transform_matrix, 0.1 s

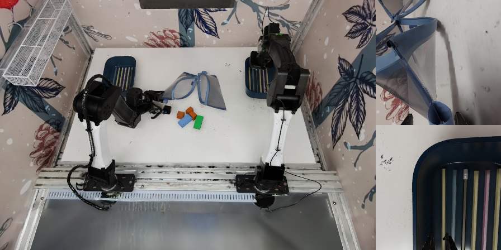R 545 -331 101, 37 9 -92, -8 -99 -13, 10. L 421 119 30, 72 -58 -38, -40 10 -91, 39. Camera -198 -36 882, 47 3 -88, 1 -100 -2
right matrix: 0.924 -0.082 0.373 0.545 -0.123 -0.989 0.087 -0.331 0.361 -0.127 -0.924 0.101; gripper: 0.010
left matrix: -0.564 -0.403 0.721 0.421 -0.809 0.096 -0.579 0.119 0.164 -0.910 -0.380 0.030; gripper: 0.039

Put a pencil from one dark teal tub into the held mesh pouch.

right matrix: 0.925 -0.082 0.372 0.546 -0.123 -0.988 0.089 -0.331 0.361 -0.128 -0.924 0.101
left matrix: -0.528 -0.408 0.745 0.423 -0.815 -0.005 -0.580 0.119 0.240 -0.913 -0.329 0.042; gripper: 0.025
